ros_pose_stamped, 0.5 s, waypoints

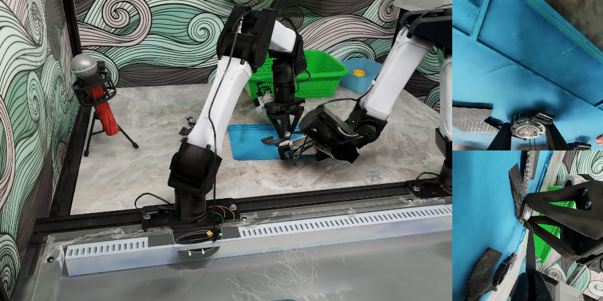R 238 -43 49, 95 0 -31, 30 27 92, 8. L 303 1 22, -19 -9 -98, 48 -88 -1, 36. Camera -662 364 557, 84 -17 -51, -18 -98 2
right_pose: {position: {x: 0.2379, y: -0.0427, z: 0.0485}, orientation: {x: 0.488, y: 0.645, z: 0.354, w: 0.471}}
right_gripper: {position: 0.0085}
left_pose: {position: {x: 0.3035, y: 0.0008, z: 0.0220}, orientation: {x: 0.964, y: 0.245, z: -0.102, w: 0.019}}
left_gripper: {position: 0.0357}

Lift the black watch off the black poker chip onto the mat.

right_pose: {position: {x: 0.2410, y: -0.0400, z: 0.0481}, orientation: {x: 0.487, y: 0.632, z: 0.376, w: 0.471}}
right_gripper: {position: 0.0000}
left_pose: {position: {x: 0.3044, y: 0.0004, z: 0.0150}, orientation: {x: 0.964, y: 0.245, z: -0.101, w: 0.020}}
left_gripper: {position: 0.0313}
